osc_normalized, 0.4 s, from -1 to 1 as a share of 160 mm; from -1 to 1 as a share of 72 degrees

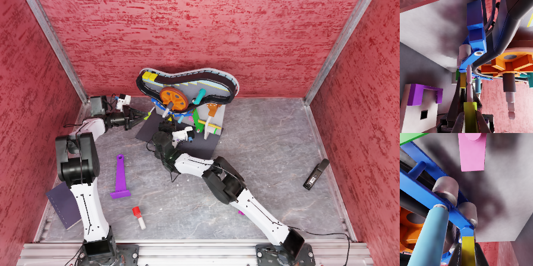R 532 120 113, 99 -12 0, 0 3 -100, 12. L 516 225 149, 35 -91 -22, -7 -26 96, 12. Camera -132 21 962, 57 -3 -82, -1 -100 3

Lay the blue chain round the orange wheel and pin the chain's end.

[0.000, 0.000, 0.000, 0.000, 0.000, 0.000, 1.00, 0.027, -0.007, 0.003, 0.001, -0.001, -0.002, 1.00]
